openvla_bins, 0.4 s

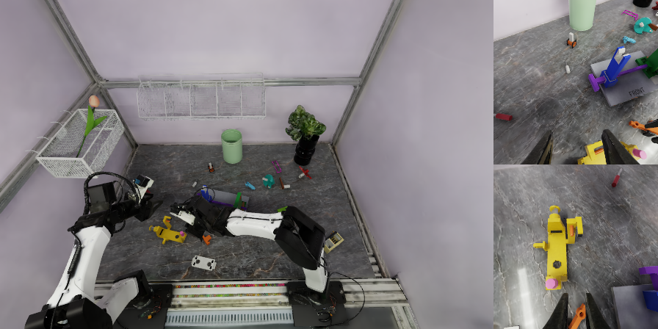R -226 227 812, -69 24 69, 30 -77 57, 20. L -344 132 786, 42 -14 90, 85 42 -33, 46. Camera 878, 0 -63 -77

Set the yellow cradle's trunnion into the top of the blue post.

128 127 128 128 127 128 53 128 140 130 84 99 120 127
